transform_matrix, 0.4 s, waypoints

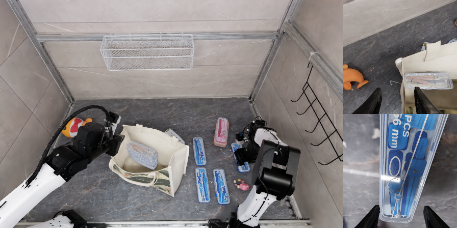R 286 -409 33, -1 -1 -100, 19 -98 1, 63. L 293 156 258, 77 -24 -60, -39 -91 -14, 45. Camera -130 -61 886, 65 0 -76, 0 -100 -1
right matrix: 0.982 0.189 -0.007 0.286 0.188 -0.982 -0.009 -0.409 -0.008 0.007 -1.000 0.033; gripper: 0.063
left matrix: 0.511 -0.389 0.767 0.293 -0.339 -0.911 -0.236 0.156 0.790 -0.139 -0.597 0.258; gripper: 0.045

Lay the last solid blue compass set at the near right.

right matrix: 0.982 0.188 -0.005 0.296 0.188 -0.982 -0.002 -0.411 -0.006 0.001 -1.000 0.111; gripper: 0.062
left matrix: 0.517 -0.397 0.758 0.268 -0.342 -0.908 -0.242 0.181 0.784 -0.134 -0.606 0.322
